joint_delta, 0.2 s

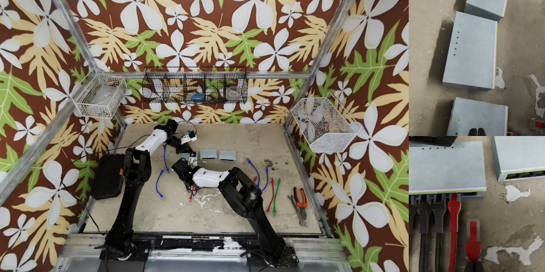R joints 52 127 86 -21 33 45, 378 41 35, 66 -1 -75, -2 -100 0, 6. L joints -13 149 131 -59 47 56, 492 64 59, -5 -73 -68, -96 -16 24, 0. Camera -97 -48 886, 65 4 -76, 4 -100 -2

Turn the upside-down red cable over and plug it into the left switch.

R484524524492488493494 L497510494498500503500
